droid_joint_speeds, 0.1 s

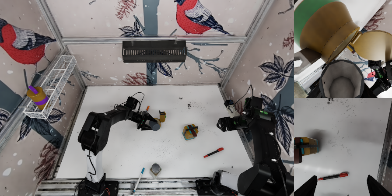R joints -23 72 69 -65 -12 -30, 266 -375 189, 40 8 -91, 17 -99 -1, 80. L joints -21 113 72 -25 65 -63, 317 11 103, -19 -89 -41, 54 -45 71, 49. Camera -119 49 883, 64 0 -77, -1 -100 -1

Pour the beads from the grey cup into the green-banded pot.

[0.00, 0.00, 0.00, 0.00, 0.00, 0.00, 0.11, 0.19, -0.42, -0.52, 0.25, -0.33, 1.05, 0.53]
